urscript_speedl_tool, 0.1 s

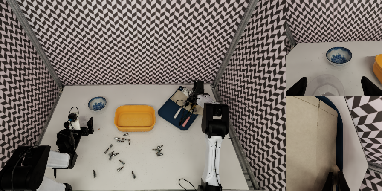R 342 861 732, 13 71 69, 47 -66 59, 8. L -335 752 470, 6 15 99, 100 -1 -6, 93. Camera 882, 0 76 65, 100 1 0

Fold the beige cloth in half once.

speedl(in_tool([0.022, 0.034, -0.104, -0.31, -0.01, -0.09]), a=5) # right
rq_move(255) # right
speedl(in_tool([0.000, 0.000, 0.000, 0.00, 0.00, 0.00]), a=5) # left
rq_move(0) # left
